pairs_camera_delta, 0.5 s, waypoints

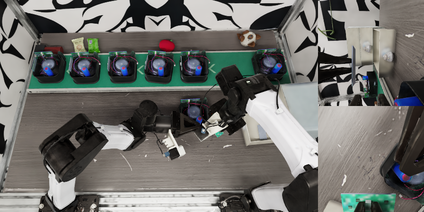R 188 68 768, -16 45 88, -56 -77 30, 5. L 123 70 801, 99 8 12, -14 41 90, 17. Camera 881, -2 -41 -91

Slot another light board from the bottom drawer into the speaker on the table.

R: position x=-1 y=-4 z=-8 rotation rx=+0.5 ry=-0.3 rz=+0.8 grip=-5 | L: position x=+0 y=+0 z=+0 rotation rx=+0.2 ry=+0.3 rz=+0.0 grip=+1
